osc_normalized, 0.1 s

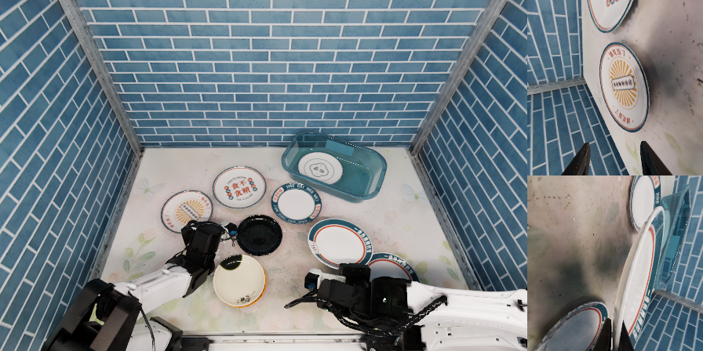R 174 -154 134, 78 -4 -63, 63 -4 78, 4. L 314 270 96, 81 32 -48, -45 -19 -87, 44. Camera -127 67 878, 64 -1 -77, -1 -100 0

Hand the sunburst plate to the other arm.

[-0.027, -0.061, 0.012, -0.046, -0.003, -0.108, 1.00, 0.000, 0.000, 0.000, 0.000, 0.000, 0.000, 0.03]
